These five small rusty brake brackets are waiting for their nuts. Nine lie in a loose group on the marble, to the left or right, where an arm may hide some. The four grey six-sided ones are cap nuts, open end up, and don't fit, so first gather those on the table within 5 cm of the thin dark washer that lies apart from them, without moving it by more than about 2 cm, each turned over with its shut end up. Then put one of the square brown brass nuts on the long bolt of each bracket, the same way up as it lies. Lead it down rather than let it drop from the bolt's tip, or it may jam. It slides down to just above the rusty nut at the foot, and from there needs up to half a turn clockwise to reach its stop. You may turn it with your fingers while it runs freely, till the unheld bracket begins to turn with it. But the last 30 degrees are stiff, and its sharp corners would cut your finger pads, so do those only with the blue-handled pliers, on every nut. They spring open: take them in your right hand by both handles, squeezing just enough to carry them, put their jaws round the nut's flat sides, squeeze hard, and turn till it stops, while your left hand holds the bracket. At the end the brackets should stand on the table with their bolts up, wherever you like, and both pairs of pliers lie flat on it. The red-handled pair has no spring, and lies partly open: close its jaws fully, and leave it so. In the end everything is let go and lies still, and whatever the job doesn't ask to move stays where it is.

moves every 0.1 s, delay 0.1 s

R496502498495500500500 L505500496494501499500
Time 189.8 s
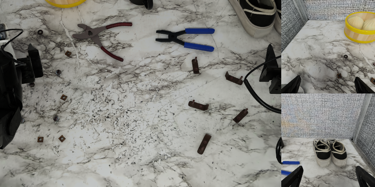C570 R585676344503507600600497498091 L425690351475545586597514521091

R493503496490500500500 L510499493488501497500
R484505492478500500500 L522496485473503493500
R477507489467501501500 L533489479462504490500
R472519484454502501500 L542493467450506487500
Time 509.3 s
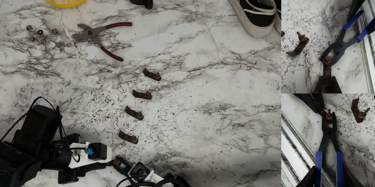C570 R507711271455581538566501575046 L481713287574568501502500400014

R494499499501508500490 L500499503
R495499500501506500490 L500500503
R496499501500505500490 L500500502
R496499501501504500490 L500500502
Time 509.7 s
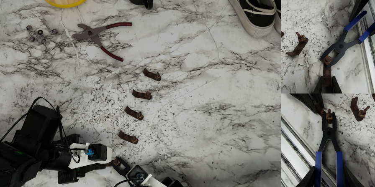C570 R506711270457581540568500573046 L481713286574568501501501400014

R496499502501504500490 L500500502
R496499502501504501490 L500499502
R496499502500504501490 L501499502
R497499502500503501490
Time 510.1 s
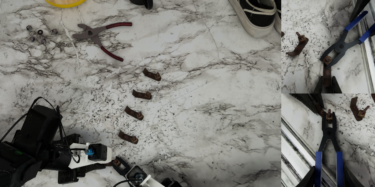C570 R506711270458581541569499572046 L481713287574568502501501400014

R497499502
R498499502
R498499501
R498499501
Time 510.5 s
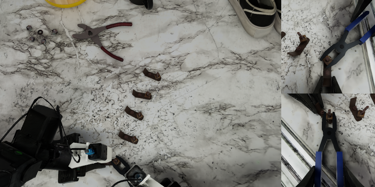C570 R506711270459581541570499571046 L481713287573568502502502400014

R498499501
R498499501500500501508 L500500500498499500523
R498499501 L500500500498499500523
L500500498498500499518
R505502501501498498500 L501499495498502499500
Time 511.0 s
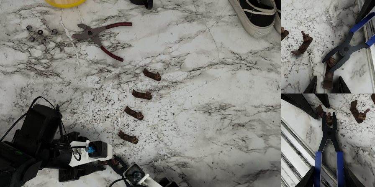C570 R503709270456580541572504570048 L481713288573568505505502400035

R509505501502498495500 L501499495499503499500
R509505501502498495500 L501499495499503499500
R509505501502498495500 L501499495499503499500
R509505501502498495500 L501499495499503499500
R508505501501499496500 L501499497
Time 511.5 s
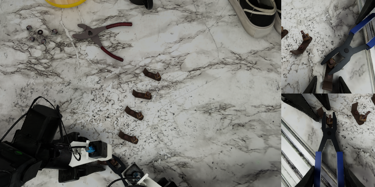C570 R503709270456580541571503570049 L481713288573568503504501400035

R507504501501499497500 L501499498
R506503501
R506503500500500498508
R505503500
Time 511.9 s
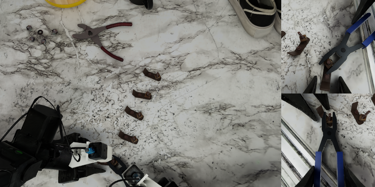C570 R504710270457580541570501571050 L481713287573568502502500400035

R504503500
R504502500
R503502499
R503502499
